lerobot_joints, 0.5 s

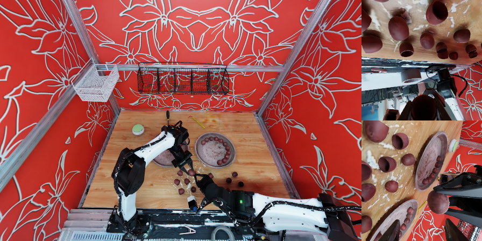R joints 76 63 33 -8 34 -80, 167 -30 140, 70 48 -52, 28 49 83, 51. L joints -34 111 91 -77 43 -63, 209 13 137, -46 -51 -72, 56 -80 21, 29. Camera -92 60 861, 66 0 -75, 1 -100 1
{"right_j1.pos": 75.5, "right_j2.pos": 63.0, "right_j3.pos": 32.7, "right_j4.pos": -7.9, "right_j5.pos": 34.3, "right_j6.pos": -79.8, "right_grip.pos": 52, "left_j1.pos": -34.3, "left_j2.pos": 110.7, "left_j3.pos": 90.5, "left_j4.pos": -76.8, "left_j5.pos": 43.1, "left_j6.pos": -62.5, "left_grip.pos": 30}

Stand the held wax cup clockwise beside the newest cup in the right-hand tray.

{"right_j1.pos": 75.6, "right_j2.pos": 63.8, "right_j3.pos": 32.2, "right_j4.pos": -1.5, "right_j5.pos": 35.2, "right_j6.pos": -81.5, "right_grip.pos": 54, "left_j1.pos": -34.0, "left_j2.pos": 111.5, "left_j3.pos": 89.6, "left_j4.pos": -74.6, "left_j5.pos": 45.4, "left_j6.pos": -64.4, "left_grip.pos": 24}
